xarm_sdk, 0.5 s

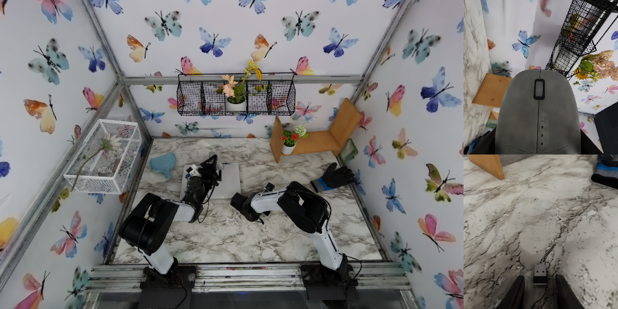R 333 -123 13, 66 -58 -48, -66 -75 1, 32. L 408 126 203, 92 -39 5, 5 25 97, 62. Camera -119 65 884, 64 -1 -77, -1 -100 0
right.set_servo_cartesian([332.9, -122.9, 12.7, 178.4, -61.2, -39.7])
right.set_gripper_position(293)
left.set_servo_cartesian([407.9, 126.3, 202.6, 87.1, 14.6, 66.2])
left.set_gripper_position(566)

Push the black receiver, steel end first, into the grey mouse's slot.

right.set_servo_cartesian([332.0, -123.1, 12.7, 178.2, -61.0, -38.9])
right.set_gripper_position(194)
left.set_servo_cartesian([407.7, 126.2, 202.8, 87.0, 14.6, 66.2])
left.set_gripper_position(471)
